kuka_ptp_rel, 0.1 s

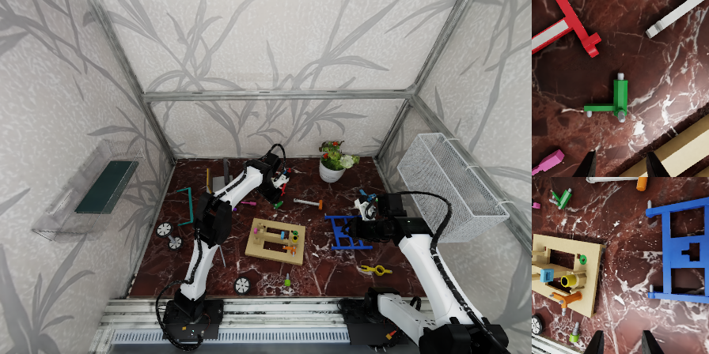R joints -1 59 51 -59 -25 11, 226 -236 169, 37 41 -83, -1 -89 -45, 27. L joints -32 131 117 -63 8 14, 416 25 90, 12 -24 -96, -73 -68 7, 36. Camera -119 46 888, 64 1 -77, 0 -100 -1

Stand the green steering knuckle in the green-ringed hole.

R: GRIP(27.7)
L: PTP_REL {A1 -0.24, A2 0.49, A3 -0.81, A4 1.29, A5 -0.06, A6 -0.23}
L: GRIP(37.0)
